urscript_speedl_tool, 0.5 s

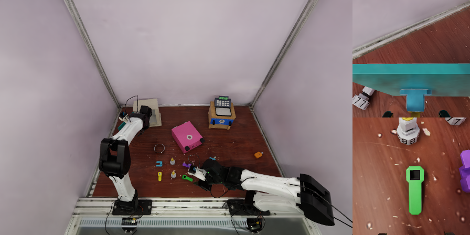R 99 810 238, -58 79 20, 33 0 95, 47. L -310 725 518, -68 66 31, 44 4 90, 40. Camera 873, -1 77 64, 100 2 0

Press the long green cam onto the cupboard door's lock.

speedl(in_tool([0.018, 0.005, 0.049, 0.01, 0.09, -0.04]), a=5) # right
rq_move(130) # right
speedl(in_tool([-0.001, -0.002, -0.001, 0.00, 0.00, 0.00]), a=5) # left
rq_move(145) # left
